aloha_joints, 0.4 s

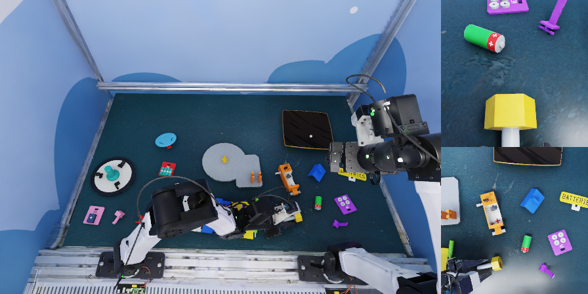R joints 14 63 93 -91 6 11, 201 -279 332, 49 0 -87, -1 -100 -1, 93. L joints -72 126 55 43 4 3, 156 -195 20, 21 -86 -47, -97 -24 -1, 32. Camera -123 27 847, 57 2 -82, 2 -100 0
[-1.251, 2.198, 0.951, 0.758, 0.067, 0.044, 0.34, 0.236, 1.098, 1.623, -1.585, 0.097, 0.185, 0.99]

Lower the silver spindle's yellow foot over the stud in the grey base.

[-1.250, 2.198, 0.953, 0.746, 0.067, 0.042, 0.34, 0.236, 1.098, 1.623, -1.585, 0.097, 0.185, 0.99]
